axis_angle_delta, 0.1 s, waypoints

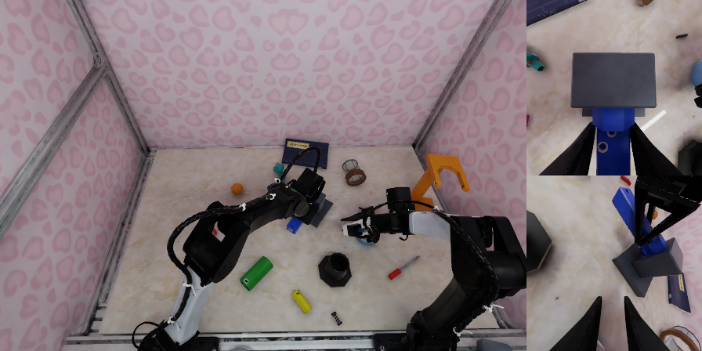R 345 -187 52, 31 73 -61, 81 14 57, 30. L 391 -55 68, 39 -30 -87, -60 -80 0, 46. Camera -108 85 871, 63 -1 -78, -1 -100 0

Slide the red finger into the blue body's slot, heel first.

right position: 0.0 0.0 0.0; rotation: 0.90 0.03 -0.44 0.4; gripper: 3.0
left position: -0.3 0.4 4.3; rotation: -0.85 0.07 -0.51 0.1; gripper: 4.7
